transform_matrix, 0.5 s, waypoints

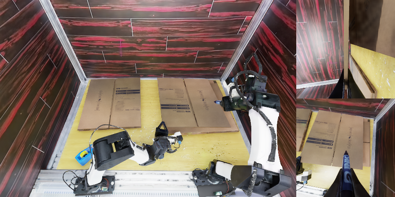R 276 -357 290, 57 6 -82, 9 -100 0, 18. L 268 -68 120, 96 -25 -12, -10 7 -99, 5. Camera -120 35 874, 61 -3 -79, -6 -100 -1
right matrix: 0.814 0.090 0.573 0.276 0.071 -0.996 0.056 -0.357 0.576 -0.005 -0.817 0.290; gripper: 0.018
left matrix: -0.253 -0.104 0.962 0.268 -0.967 0.070 -0.247 -0.068 -0.042 -0.992 -0.118 0.120; gripper: 0.005

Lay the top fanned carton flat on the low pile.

right matrix: 0.815 0.091 0.572 0.275 0.072 -0.996 0.055 -0.357 0.575 -0.003 -0.818 0.290; gripper: 0.000
left matrix: -0.321 -0.159 0.933 0.308 -0.947 0.050 -0.317 0.134 0.004 -0.986 -0.167 0.175; gripper: 0.000
